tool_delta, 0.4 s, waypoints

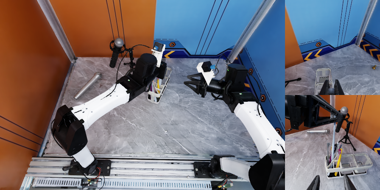R 208 557 429, -82 28 50, 52 0 86, 34. L 91 518 512, 51 24 82, 85 -6 -52, 8. Camera 849, 0 85 53, 100 0 0

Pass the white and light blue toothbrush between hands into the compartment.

R500500500 L406500518499502499492
